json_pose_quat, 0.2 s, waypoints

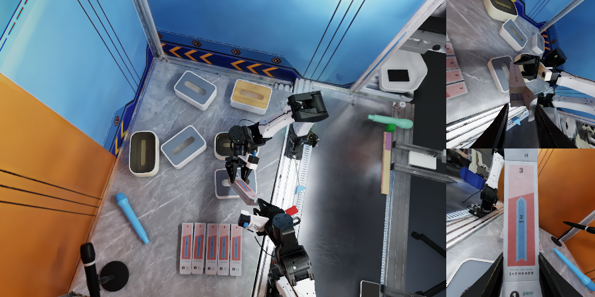R 235 -24 168, -12 99 -9, 86 15 49, 48. L 151 71 287, 49 -60 -63, -17 -77 61, 39. Camera 250 190 1299, 6 -28 -96, -98 -20 0
{"right": {"position": [0.235, -0.024, 0.168], "rotation": [0.375, -0.335, -0.657, -0.562], "gripper": 0.048}, "left": {"position": [0.151, 0.071, 0.287], "rotation": [0.338, 0.902, 0.007, 0.270], "gripper": 0.039}}

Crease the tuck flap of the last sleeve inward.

{"right": {"rotation": [0.375, -0.337, -0.656, -0.562], "gripper": 0.037}, "left": {"position": [0.150, 0.082, 0.273], "rotation": [0.330, 0.907, -0.006, 0.263], "gripper": 0.040}}
